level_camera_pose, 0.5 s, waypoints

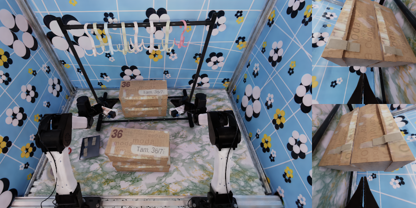R 96 755 645, -79 18 58, -1 -96 28, 0. L -249 743 635, 75 15 65, 2 97 -25, 0. Camera 879, -1 77 64, 100 1 0
R524689411421518558499404528000 L438686409575515565502597475000

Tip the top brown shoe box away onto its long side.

R528683362419525553503411545000 L431683364581517556500595470000
